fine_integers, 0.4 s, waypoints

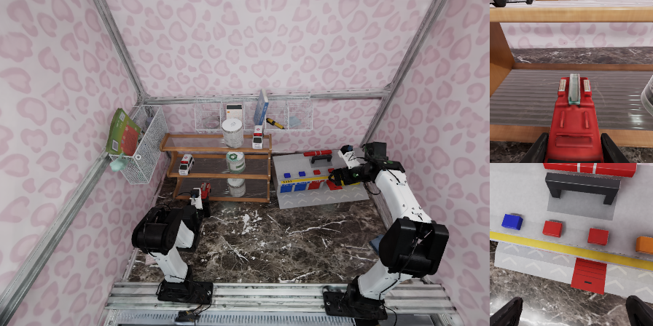R 428 -301 205, 53 29 -80, 37 -93 -9, 88. L 369 309 76, 96 3 -26, 4 -100 0, 42. Camera -133 25 898, 66 9 -74, 8 -100 -5
42803,-30087,20501,-27584,-4906,-8966,8844,36897,30913,7637,-24786,-448,-18969,4190

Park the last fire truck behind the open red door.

37275,-26860,21181,-24238,-8031,-9937,8920,31796,30691,10357,-24843,-537,-18838,0
